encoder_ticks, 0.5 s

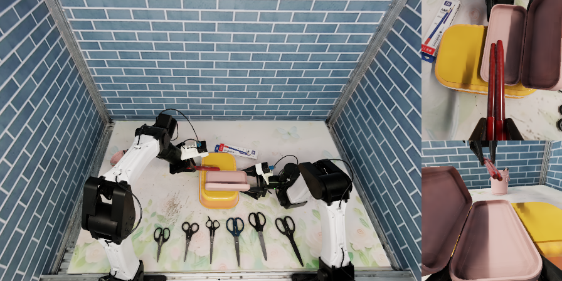R joints 12 134 48 86 -75 2, 354 -70 66, 6 100 -2, 100 -6 -2, 74. L joints -13 104 89 -60 33 66, 358 126 163, 8 -58 -81, -99 -10 -3, 17. Camera -118 78 887, 64 -2 -77, -1 -100 2
2181,3571,2591,3031,1191,2067,74,1901,3227,3059,1368,2423,2803,17

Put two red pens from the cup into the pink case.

2181,3571,2591,3031,1191,2067,70,1833,3293,2993,1553,2532,2754,13
